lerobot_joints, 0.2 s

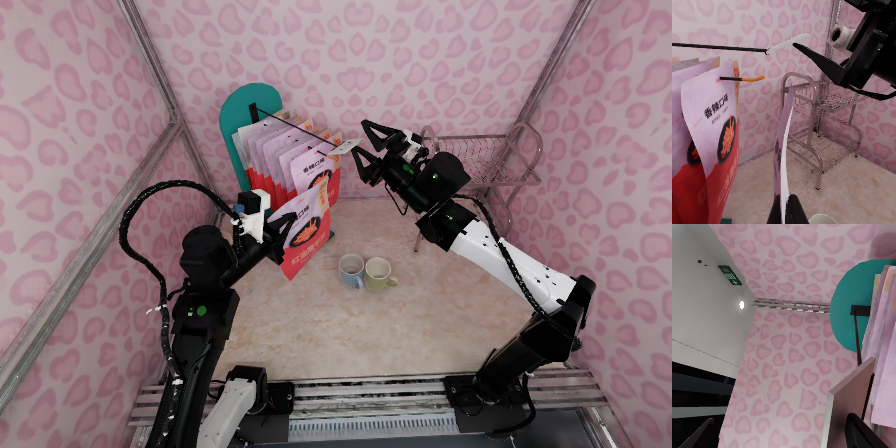R joints 41 92 95 18 -3 91, 374 25 547, 68 65 35, 26 24 -94, 69. L joints -7 44 61 -14 34 -5, 252 177 441, 75 -66 2, -66 -75 7, 4. Camera -145 95 870, 66 -2 -75, -3 -100 0
{"right_j1.pos": 41.1, "right_j2.pos": 92.0, "right_j3.pos": 95.3, "right_j4.pos": 17.8, "right_j5.pos": -3.0, "right_j6.pos": 90.9, "right_grip.pos": 74, "left_j1.pos": -7.2, "left_j2.pos": 44.5, "left_j3.pos": 60.6, "left_j4.pos": -14.2, "left_j5.pos": 34.5, "left_j6.pos": -4.6, "left_grip.pos": 4}

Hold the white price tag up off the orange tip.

{"right_j1.pos": 41.3, "right_j2.pos": 92.1, "right_j3.pos": 95.3, "right_j4.pos": 17.2, "right_j5.pos": -2.6, "right_j6.pos": 90.9, "right_grip.pos": 72, "left_j1.pos": -10.0, "left_j2.pos": 46.6, "left_j3.pos": 60.6, "left_j4.pos": -11.8, "left_j5.pos": 31.5, "left_j6.pos": -4.6, "left_grip.pos": 1}
